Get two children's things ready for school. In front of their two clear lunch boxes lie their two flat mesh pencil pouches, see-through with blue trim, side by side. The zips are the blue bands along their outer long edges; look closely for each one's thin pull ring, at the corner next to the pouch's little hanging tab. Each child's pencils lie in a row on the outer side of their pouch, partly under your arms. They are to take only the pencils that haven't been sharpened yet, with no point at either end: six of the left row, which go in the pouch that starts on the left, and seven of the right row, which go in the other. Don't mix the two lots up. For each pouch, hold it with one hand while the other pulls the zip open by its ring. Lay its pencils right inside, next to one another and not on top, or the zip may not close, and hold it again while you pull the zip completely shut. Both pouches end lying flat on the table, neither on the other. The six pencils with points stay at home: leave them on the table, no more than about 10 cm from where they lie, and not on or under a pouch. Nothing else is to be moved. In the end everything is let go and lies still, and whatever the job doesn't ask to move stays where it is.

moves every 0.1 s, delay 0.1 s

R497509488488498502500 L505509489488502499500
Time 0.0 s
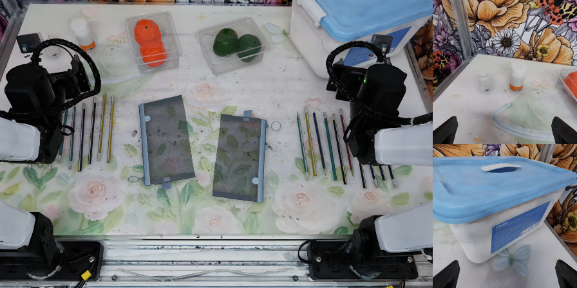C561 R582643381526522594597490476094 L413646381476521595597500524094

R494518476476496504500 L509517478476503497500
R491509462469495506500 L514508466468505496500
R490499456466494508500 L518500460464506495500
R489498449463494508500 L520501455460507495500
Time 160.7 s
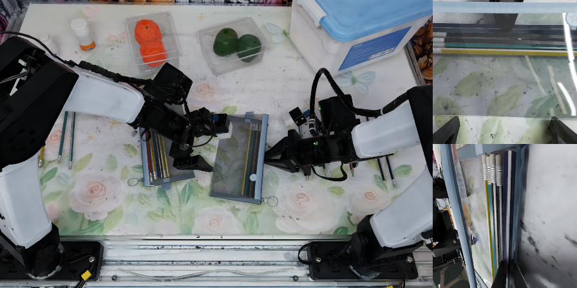C561 R529675338419558512557582492006 L502677342569571491487501401089

R500498502
R500498502
R500498502
R500498502
R500499502
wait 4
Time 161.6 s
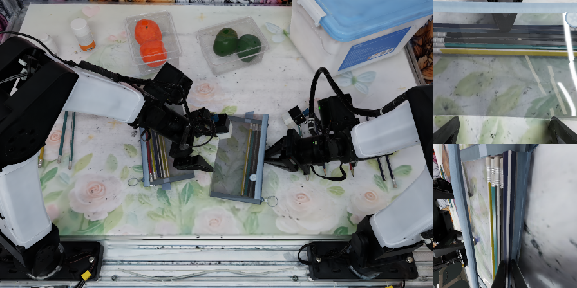C561 R529675338419558512557582493006 L502677342569571491487501401089

R497500502
R493501503499501500495
R491501502
R490502501
R495504498497501499495
R499507494496500498495
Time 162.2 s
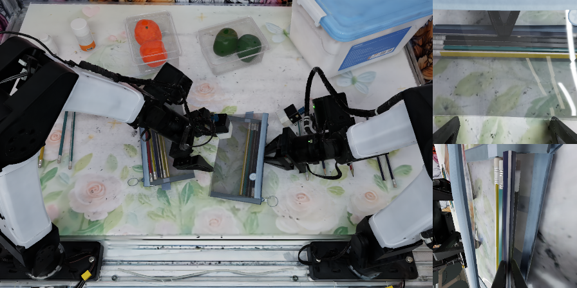C561 R526675339419557512557582494006 L502677342569571491487501401089

R504506493495500496495
R508504493495500494495
R506502495496500494495
R503498497499500496495
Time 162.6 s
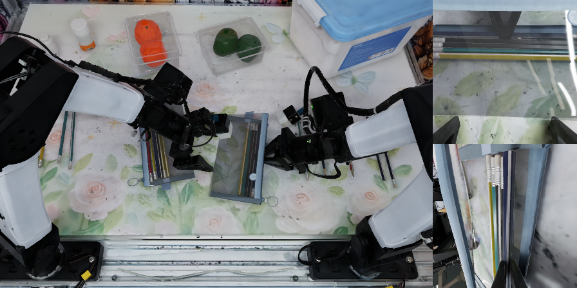C561 R526675339421560511559580492006 L502677342569571491487501401089

R502499497
R501499498
R501499497
R500499497
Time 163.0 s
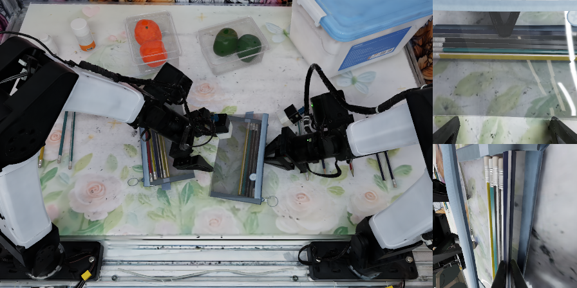C561 R527675339422562511561579492006 L502677342569571491487501401089

R500499497
R500499498
R500499498
hold
hold
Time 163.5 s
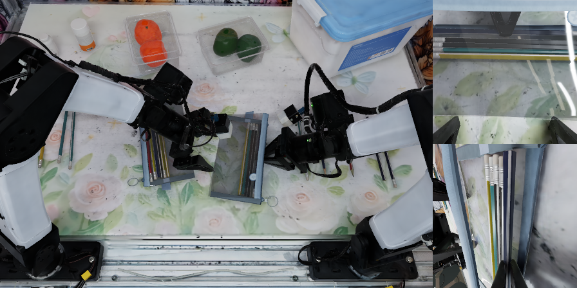C561 R527675338422562511562578492006 L502677342569571491487501401089

hold
hold
hold
R502502498499499498514
R503504496498499497505
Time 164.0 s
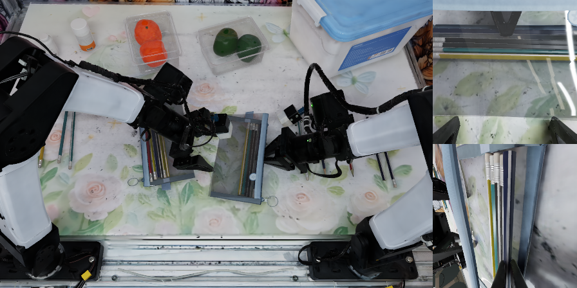C561 R527675338423562511562578492007 L502677342569571491487501401089

R506503494497499495500
R510506491495499493500
R519500488494498492500
R527497485493498491500
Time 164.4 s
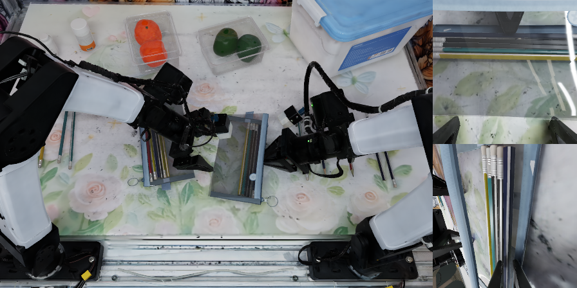C561 R528675336424565508565576492011 L502677342569571491487501401089

R536490486494498488500
R541485486496497486500
R551487491496495480500
R559493494495493476500
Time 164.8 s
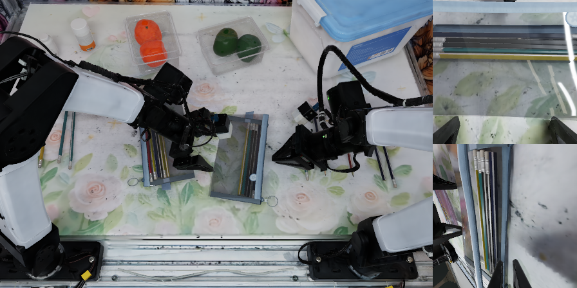C561 R538670336432573508573568493011 L502677342569571491487501401089

R567499499494492473500
R571503500493492472500
R573507500492492471500
R574507502492493471500
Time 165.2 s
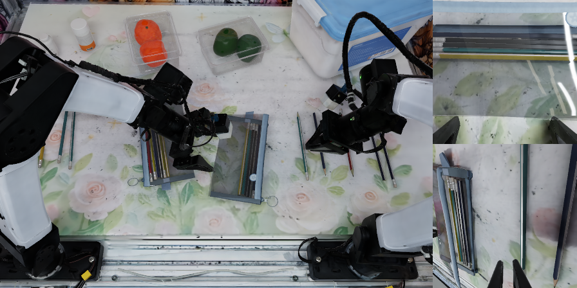C561 R557666342452587508588548497011 L502677342569571491487501401089

R575508505493493470500
R576508508494494470500
R575510508494495471500
R574511509494496472500
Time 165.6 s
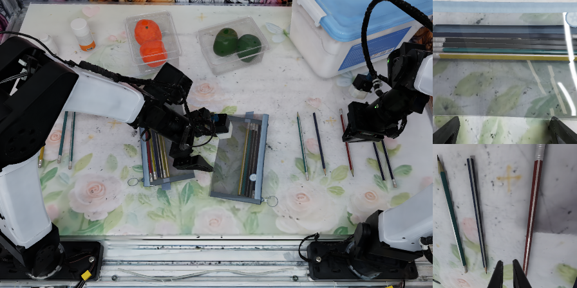C561 R579667348479598506598521501011 L502677342569571491487501401089

R558511506494498479500
R542510504495500486500
R525508501496501492500
R514506499497501496500
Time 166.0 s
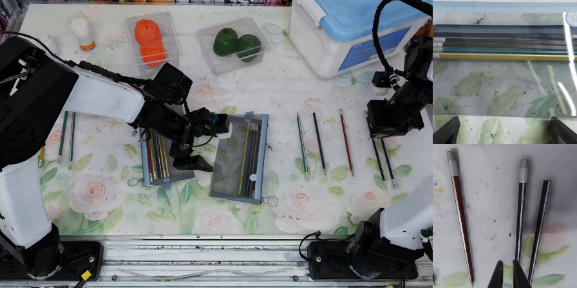C561 R594669351499600503600501503011 L502677342569571491487501401089

R508505498497501498500
R506505498497502499500
R505505498497502500500
R505505498497502500500
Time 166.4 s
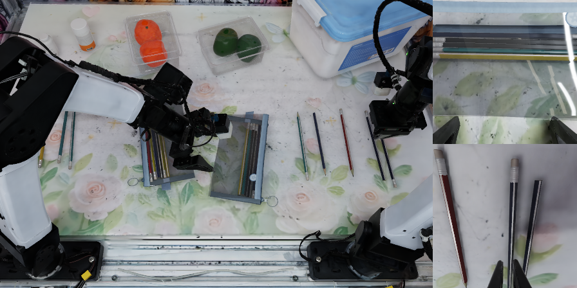C561 R596669351501600502600499503011 L502677342569571491487501401089

R504504498498502500500
R503502498
hold
hold
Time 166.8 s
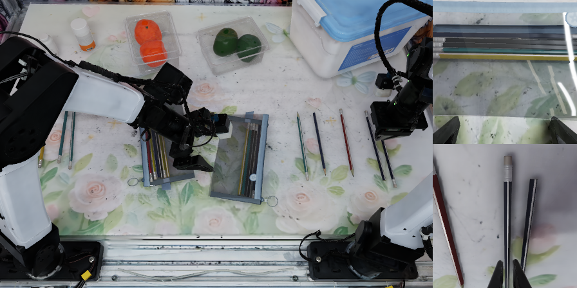C561 R597670350501600501600499502011 L502677342569571491487501401089

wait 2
R501507503501500500505
R502513506503500499505
R501518504502500500500
R500520500
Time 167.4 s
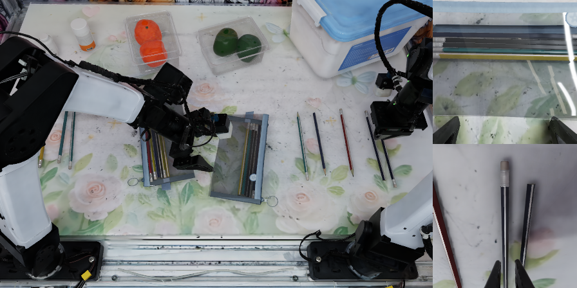C561 R598672352502600502600498502015 L502677342569571491487501401089

R498518494498500501500
R497514491497500501500
R496509492
R496507493
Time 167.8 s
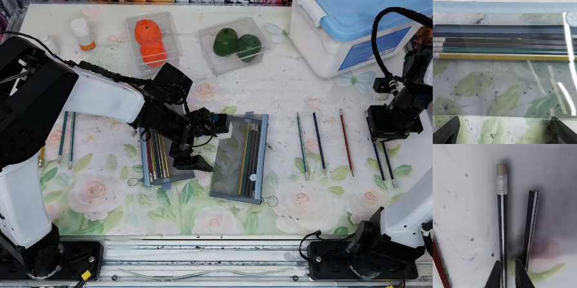C561 R598676352502600502600498502015 L502677342569571491487501401089

R496506493
R496506493
R496506493
R496505493
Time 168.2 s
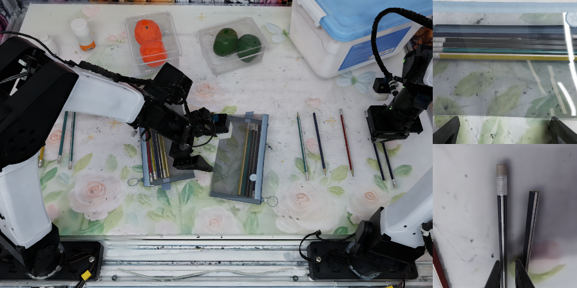C561 R598676352502600502600498502015 L502677342569571491487501401089

R497504494
R498502496
R499501498
hold
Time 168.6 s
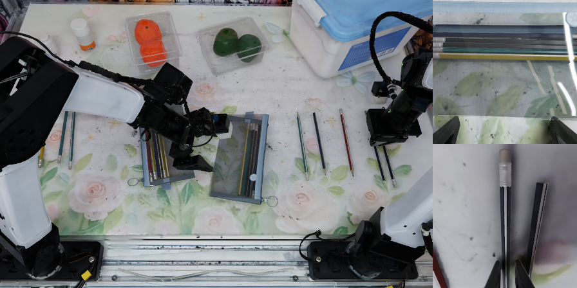C561 R597677350501600501600499502015 L502677342569571491487501401089

hold
R500500500500500500485
R500500500500500500485
R500500500500500500495
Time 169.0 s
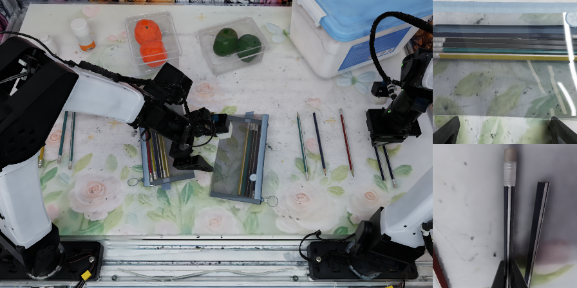C561 R597677350501600501600499502006 L502677342569571491487501401089

R500500500500500500495
R500500500500500500495
R496489496498501502495
R492478493497501505495
R474474493499503514495
R457472496503504521495
R439470498507506530495
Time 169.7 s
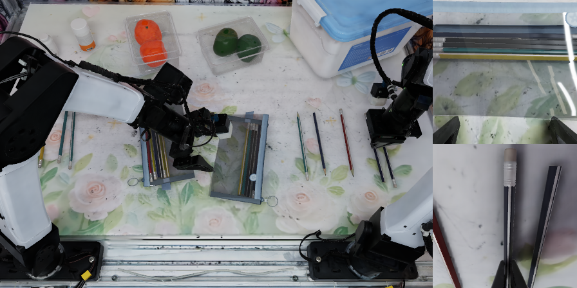C561 R594675348495600497600505500006 L502677342569571491487501401089

R426470498508506535495
R420474495508506539495
R419477496507507540495
R420479499508507540495
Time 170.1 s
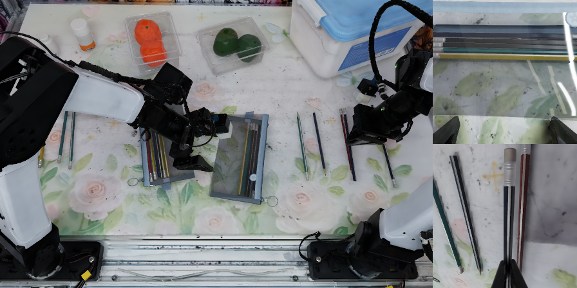C561 R576669346466594503594534496006 L502677342569571491487501401089

R422478504510508540495
R423480503511507540495
R424481503511506540495
R435484504510505534495
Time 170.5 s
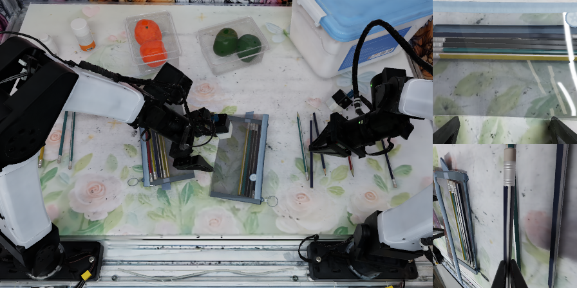C561 R554669341436577508576564491006 L502677342569571491487501401089

R446485506509504528495
R457489515510504518495
R462495520510503510495
R466497519509501506495
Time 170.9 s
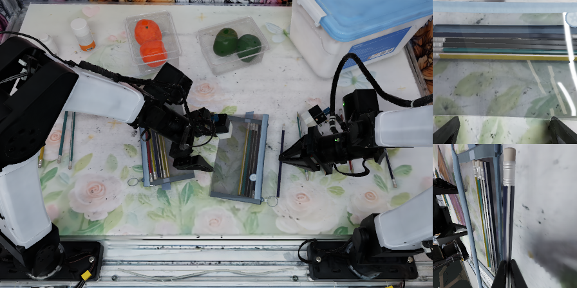C561 R538672337422562511561579489006 L502677342569571491487501401089

R470500516507500505495
R480504510504500504495
R486505505503499503495
R493502504503499502495
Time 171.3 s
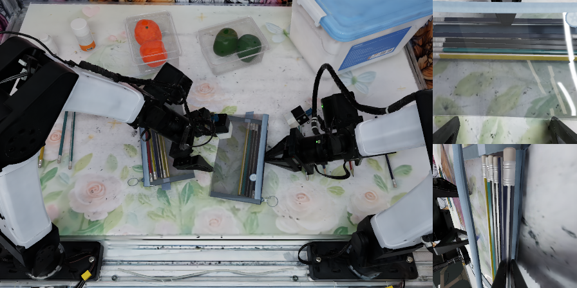C561 R530674337420559511558581491006 L502677342569571491487501401089

R496499503503499502495
R497498504503499501495
R497498503503499501495
R497497503503499501495
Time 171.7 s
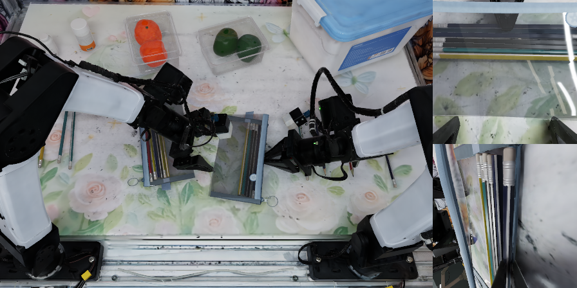C561 R530675337420559511558581491006 L502677342569571491487501401089

R497497503503499501495
R497497503503499501495
R497497503503499501495
R497498503
R498498502
R499498501
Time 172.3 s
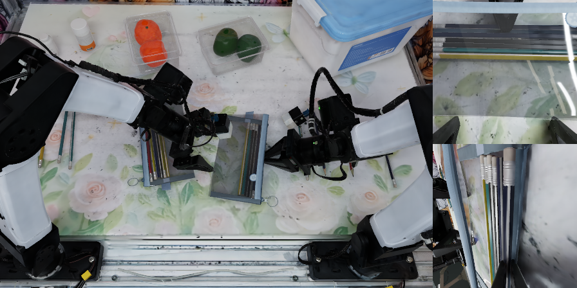C561 R529675338419558512558581492006 L502677342569571491487501401089

hold
hold
hold
R496500501
R493501503499501501495
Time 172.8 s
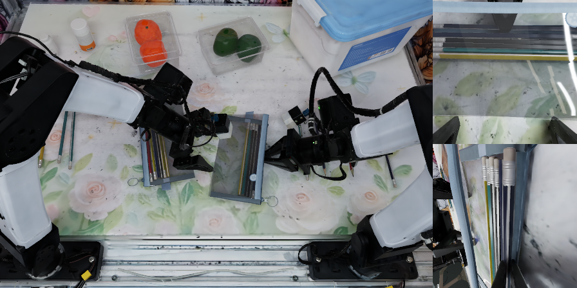C561 R529675338419558512557582493006 L502677342569571491487501401089

R491501502
R491501502
R495503499498500498495
R499505496497500497495
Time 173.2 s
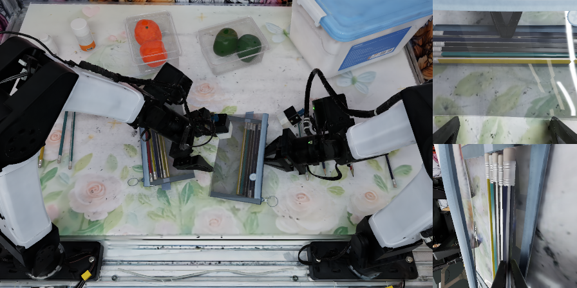C561 R526675338419557511557582493006 L502677342569571491487501401089

R505504497497500495495
R509502497497501493495
R507500499498500493495
R505498501500500494495
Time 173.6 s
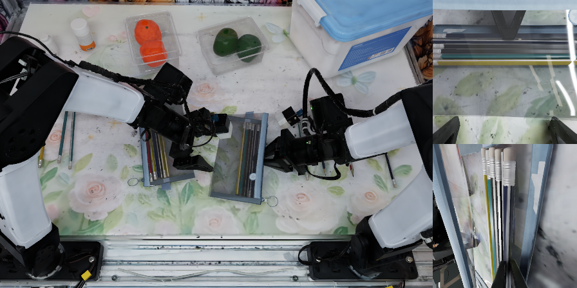C561 R526675337420559510558581492006 L502677342569571491487501401089

R503498503501500496495
R502498503501500497495
R502498503
R502498503
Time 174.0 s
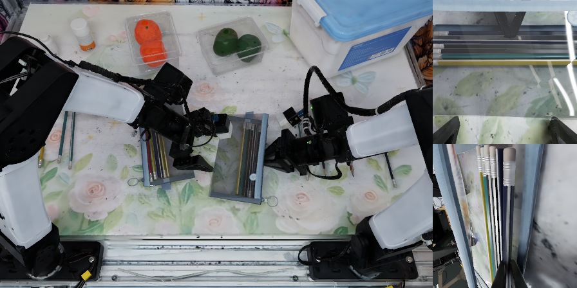C561 R527675337421561509560579491006 L502677342569571491487501401089

R502498503
R502498503
R501498503
R500498503
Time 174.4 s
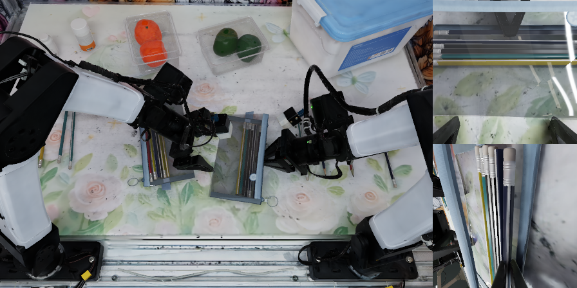C561 R527675337422562509562578491006 L502677342569571491487501401089

R500498503
R499498503
R499498502
R499498502
